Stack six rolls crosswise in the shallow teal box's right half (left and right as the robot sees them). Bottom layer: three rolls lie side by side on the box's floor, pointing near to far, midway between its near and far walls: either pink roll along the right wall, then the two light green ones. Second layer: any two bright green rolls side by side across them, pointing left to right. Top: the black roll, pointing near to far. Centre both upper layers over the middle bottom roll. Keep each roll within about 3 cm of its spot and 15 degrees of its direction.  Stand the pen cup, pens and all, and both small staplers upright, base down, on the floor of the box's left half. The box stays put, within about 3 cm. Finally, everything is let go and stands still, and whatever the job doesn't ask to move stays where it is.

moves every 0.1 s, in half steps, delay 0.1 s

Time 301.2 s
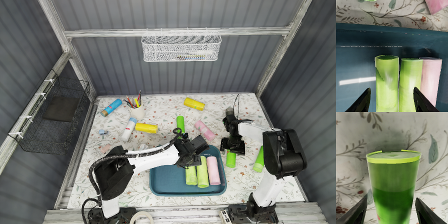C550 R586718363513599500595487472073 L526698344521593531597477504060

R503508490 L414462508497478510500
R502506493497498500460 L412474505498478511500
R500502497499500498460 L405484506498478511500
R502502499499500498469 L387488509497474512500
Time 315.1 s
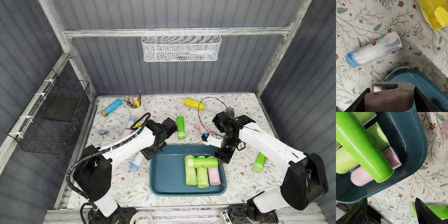C550 R566691345498600499556502583072 L482693352477594523571500570062

R547502503496542505500 L566532496506506501490
R551504505496546505500 L561540502507504500490
R558504505498552507500 L554540505509504498490
R559506506498552507500 L545542504507504500490
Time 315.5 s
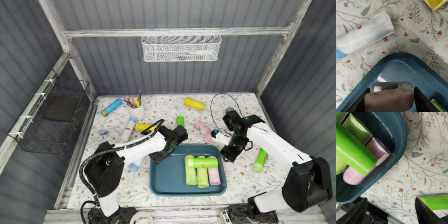C550 R575691346497600499573503568072 L492700350478594524574501567062

R558504507498552507500 L528542504507502500490
R557504510499552508500 L515540507
R557506510499552508500 L508536507
R559508509499552508500 L507532510
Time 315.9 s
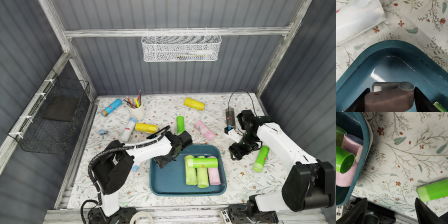C550 R586692347495600498589505546072 L495708350478594525575500566062

R557508510500552507500 L506526508
R557508513502552506500 L505522506504502502490
R556510516503552508500 L505518506
R559512519503554508500 L502516506
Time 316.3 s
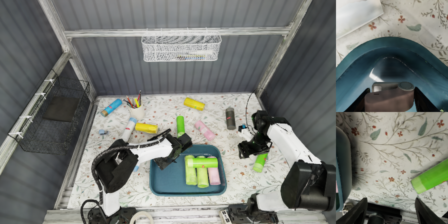C550 R597692347493600500598507520072 L496712350479594526575499566062

R560514521503554508500 L501516504
R560516521502554509500 L500514503
R561518522503552508500 L501514504
R563516525505554506500 L501514504
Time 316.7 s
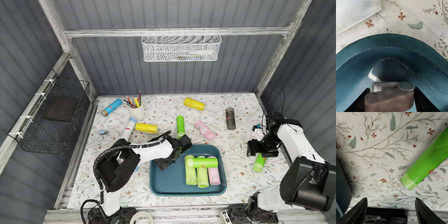C550 R607694347491600501599509492072 L496715350480594526575498566062

R564514530506554505500 L500514503
R565514531506554505500 L500514503
R548508532508538504500 L500510503
R545510531508534504500 L500504503
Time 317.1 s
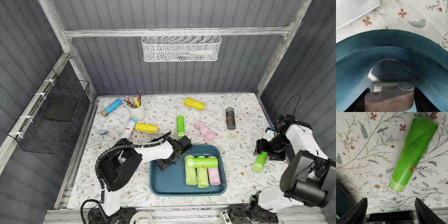C550 R616697348490599503594510467072 L496717350480594526575498566062

R541510529508532504500
R546512528507534502500
R535510527507526502500
R526512528508522501500
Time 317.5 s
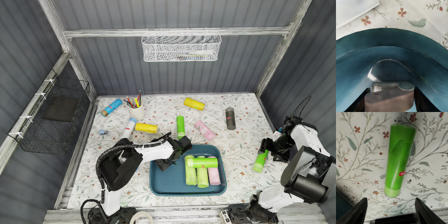C550 R621699349490599505588511454072 L496717350479594526575498566062

R522514526508518501500
R521520525507518500500
R520524520504516502500
R517528517502516503500
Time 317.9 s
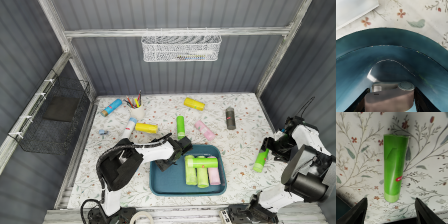C550 R623700351491599508585512449072 L496717350478594527575498566062

R515528514502516503500
R514526512502516503500
R511520512504512502500
R511516512504508502500
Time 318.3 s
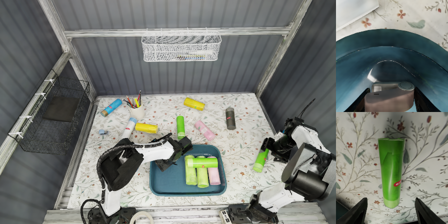C550 R624702351491599508582512445072 L496717350478594527575499566062

R508512511502506503500
R508510511502506503500
R507510510502504503500
R508510511
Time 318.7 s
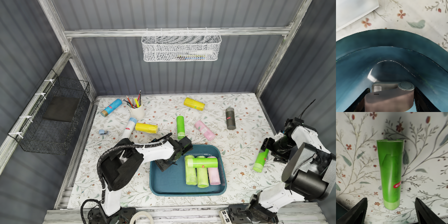C550 R624703351491599509582513444072 L496717350478594527575499566062

R507508510
R506504508
R505500506
R502498503
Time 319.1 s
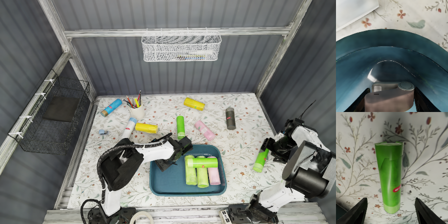C550 R625704352490599509581514443072 L496717350478594527575499566062

hold
hold
hold
R494522502500498500500 L500500500500500500517
R485546503500494500500 L500500500500500500517
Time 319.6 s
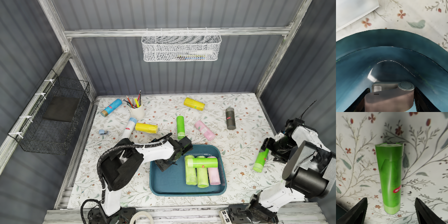C550 R625704353490599510581514443072 L496717350478594527575499566066

R481568501499494498500 L501500502500500500512
R480578503
R486566508 L500478500
R491554512 L499456498
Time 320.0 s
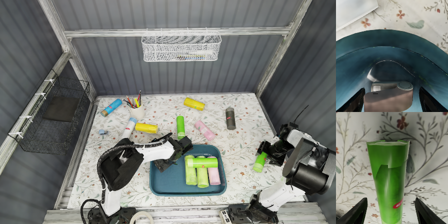C550 R623714352489599508581514444072 L496717351478594527575499566078

R496534508 L499428498
R496520505 L499406498
R494510502 L495404496
R493508498 L490400500502496499500
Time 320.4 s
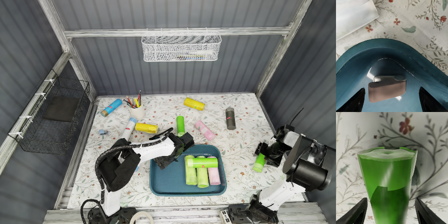C550 R623718354490599511581514444072 L497707352478594527575498566078

R491508494 L481404501500492500500
R490508493 L479402505500490500500
R490508493496496501460 L462434526501484502500
R495506494497498500460 L444466546501476502500
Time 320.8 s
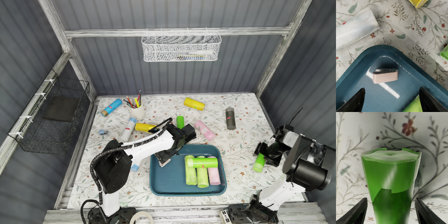C550 R622718354490599511582514445054 L497694354478594528574498567078

R499502496497500500469 L435494560501472504500
R499502496498500501485 L453502547501480504500
R499500496498500501488 L456510548502482503500
R499496496498500501490 L448512548502480503500
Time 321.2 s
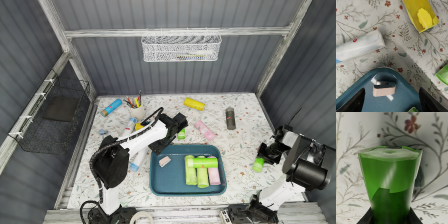C550 R622718354490599510582514445034 L489694362473593524564499577078

R501494494498500501490 L438514561505476504500
R501494494498500501490 L450510554505480504500
R501494494 L449510552507482502477
R501494494 L445506550507482502477
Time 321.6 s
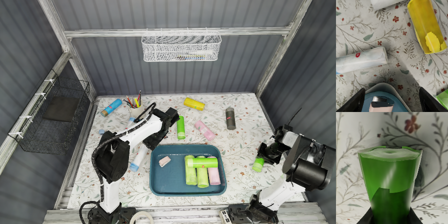C550 R622718354490599510582514445034 L479696370469593519554501584067

R501494494 L434506556507480502488
R499494496 L442504550507482502500
R499480496 L441506548506484505500
R498466497 L440504547506482505500
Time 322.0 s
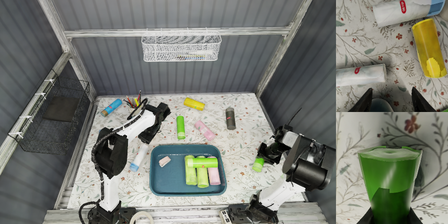C550 R622718354490599510582514445034 L470697376466593516544500590056

R500454500 L430504554506480505500
R505456506 L440504544505482504500
R507444512508494494490 L436502542506482505500
R507438512508490494490 L434502541506482505500
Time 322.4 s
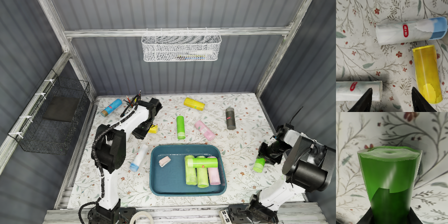C550 R621714352488599506582513444034 L460698383464592513534500594056

R507428512508486494490 L424502549505480506500
R507440512508488494490 L434502539504482505500
R496446508506482495490 L432502535502482506500
R487450502505474496490 L430502529500482507500
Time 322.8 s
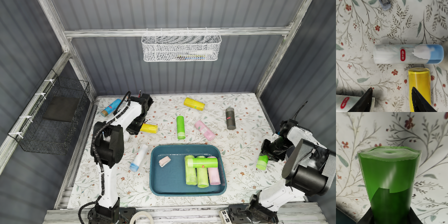C550 R622707352489599506585513448034 L450699390461592511524498597056

R481444504505468496490 L420500537500478507500
R487452509508472494490 L432502525500482507500
R479450505508468494490 L428500521499482506500
R473450500506464495490 L426498517498480507500
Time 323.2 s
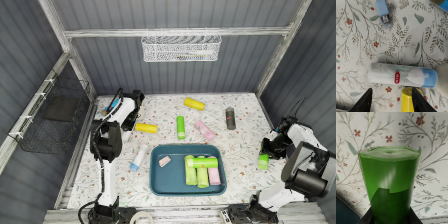C550 R619701351488599504591512460034 L439700395459591507514498599056

R471450501506464495490 L433496520499482506500
R463448500508458494490 L425498513499480506500
R455450496508454494490 L424498504498480507500
R442452493508448494490 L427494502498480507500
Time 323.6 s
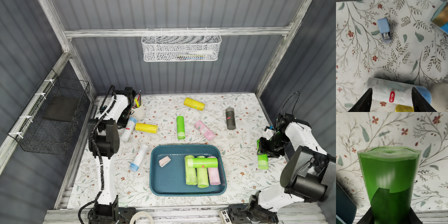C550 R612696349489599501597511479034 L429699399458591504504498600056

R438456491508446494490 L431494501498482507500
R437464489509446496490 L440496497498484507500
R435470486508446497490 L449498495498486507500
R434478484506448495490 L458504494498488507500
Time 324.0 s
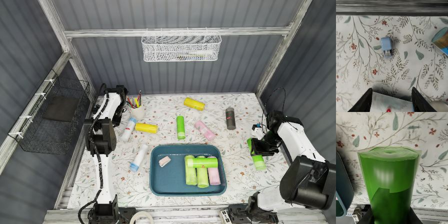C550 R601691347490600500599510507034 L420698399457590500496498600056

R430484479505448496490 L464510494499488506500
R432490478505448496490 L468514494498490504500
R433492480505448496490 L470518497498490504500
R433492480506450498490 L473518497499492506500
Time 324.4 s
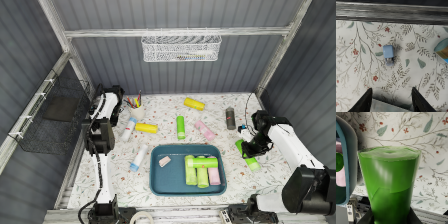C550 R589689343493600498593508535034 L416699399456590497492499600056

R433494483506450498490 L476516498501492504500
R433494483506450498490 L477512499501492504500
R433496483507450500490 L477514499501492504500
R431496481507450500490 L477516499501492504500
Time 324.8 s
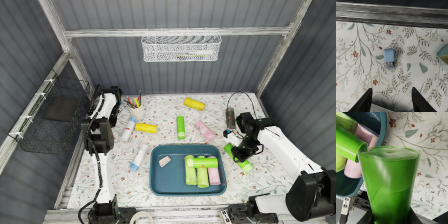C550 R578689340495600496580506559034 L414701399456590496490500599056

R433496483509450498490 L477518499501494504500
R431496484510450500490 L477516499502494506500
R431496487508452501490 L477518499501494504500
R430494489508452501490 L480516497501494504500
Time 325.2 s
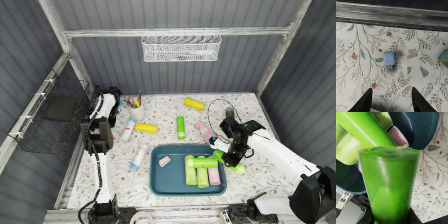C550 R567689335498600496561505579034 L412702399456590496488499599056

R425494493510452503490 L483514497501496504500
R422494495510450503490 L486512498
R419492498511450504490 L489510498
R418494500512450506490 L489508498
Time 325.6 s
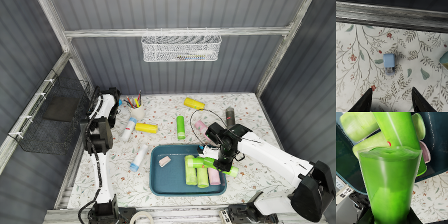C550 R556689330501600495537504593034 L411703399456590496488499599056

R416496500510450507490 L489508498
R422512503512450509490 L490506497
R428528503512448509490 L493504498
R447544509510460510490 L496502498
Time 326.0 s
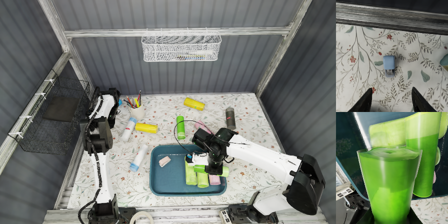C550 R546691327502600497512502599034 L410703399455589495487499599056

R466552511509474508490
R478552514506484508490
R476538515507488510490
R475530516507492510490
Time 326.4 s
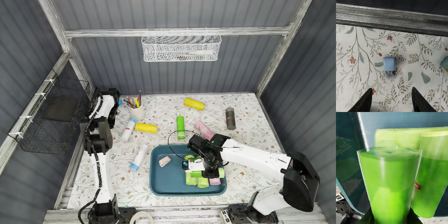C550 R545699327502600498501502600034 L410704398454589495486499599056

R478526514507494510490
R481524511506496508490
R483522510505496506490
R483522510505496506490
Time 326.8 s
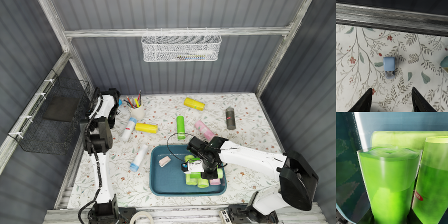C550 R544702327501600499500501600034 L410704398454589495486499599056

R483520510505498506490
R484516512505498506490
R483512515505498506490
R483508515505498506490
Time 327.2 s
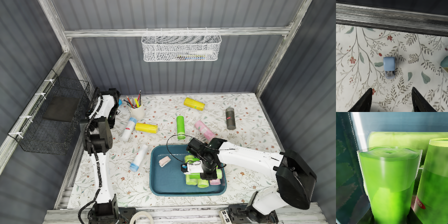C550 R544705328501600499499501600034 L410704398454589495486499599056

R487506512504498505490
R487506509504498505490
R489504508504498505490
R489504508504498505490
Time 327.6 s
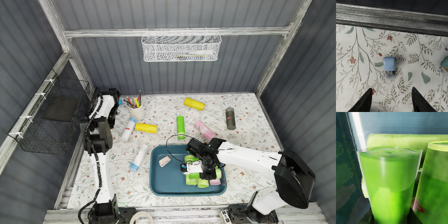C550 R543705328500600500499500600034 L410704398454589495486499599056

R489504508504498505490
R490502507
R494502505
hold
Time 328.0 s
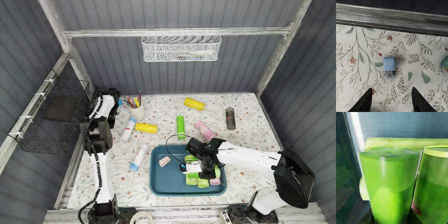C550 R542705329499600501498499600034 L410704398454589495486499599056

hold
hold
hold
R502500496498502501523 L495514496500490500500
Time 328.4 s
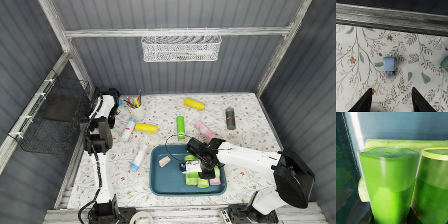C550 R542706329498600501498499600034 L410704398454589495486499599056

R501500494498502501523 L488528494499480498500
R501500494500500500515 L481544491499482498500
R499498496 L474558492499486498500
R499478496 L476562495500494500500
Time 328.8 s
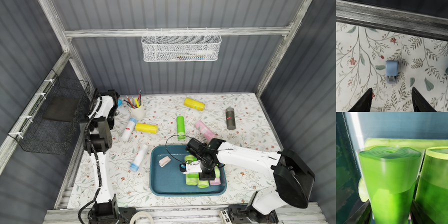C550 R542706329499600501498499600055 L407708396455589490479500598056

R499458496 L476564501
R500428500498504501500 L480558507
R499402506501508504500 L481552511
R504416502500508503500 L488538514
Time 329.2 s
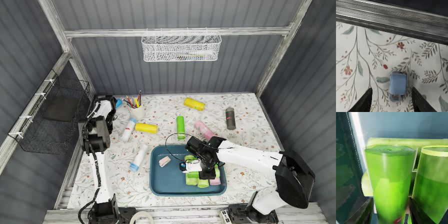C550 R541699330498600501498499600055 L403716394455589489476500597056

R525438517498520501500 L492524513
R546460536496534501500 L498516511
R543470538496534501500 L500512507
R537474547498536504500 L501512504
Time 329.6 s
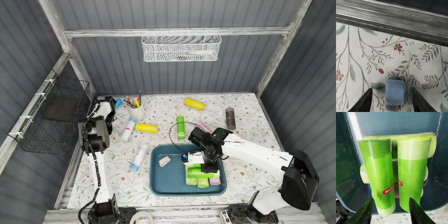C550 R546693336498600502510498599055 L402717396455589491477498597056

R536478553499538506500 L500512503
R529482546498532504500 L501512502
R532488553498536504519 L501508502499500498460
R532490556499538506519 L501504502500500500460
